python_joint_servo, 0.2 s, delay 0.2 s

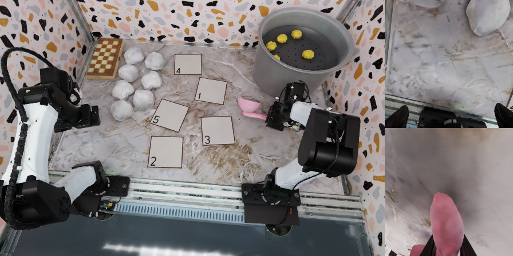R joints -11 88 40 -20 -10 98, 307 -328 29, 39 10 -92, -89 28 -34, 25. L joints 13 57 55 -75 -1 -1, 173 347 170, 24 6 -97, 25 -97 0, 91. Camera -169 -36 844, 45 2 -89, 5 -100 0
right.servo_j([-0.183, 1.541, 0.691, -0.346, -0.172, 1.707])
right.gripper.move(0.025)
left.servo_j([0.230, 0.996, 0.957, -1.302, -0.013, -0.018])
left.gripper.move(0.091)

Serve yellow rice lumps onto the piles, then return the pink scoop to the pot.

right.servo_j([-0.189, 1.485, 0.740, -0.417, -0.178, 1.702])
right.gripper.move(0.000)
left.gripper.move(0.092)
